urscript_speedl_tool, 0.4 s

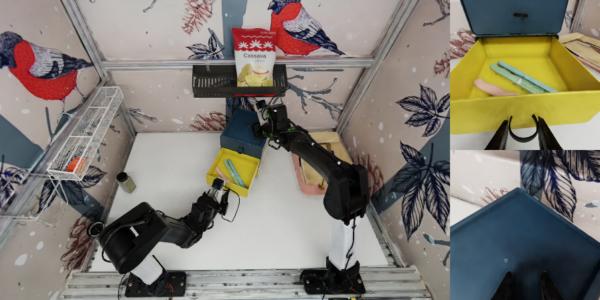R 134 649 674, -32 56 76, 92 1 39, 33. L -6 767 433, 44 27 85, 89 0 -46, 29. Camera 884, 0 77 64, 100 0 0

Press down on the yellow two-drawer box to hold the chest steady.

speedl(in_tool([-0.009, 0.001, 0.011, 0.00, 0.01, 0.00]), a=5) # right
rq_move(167) # right
speedl(in_tool([0.000, 0.000, 0.000, 0.00, 0.00, 0.00]), a=5) # left
rq_move(222) # left
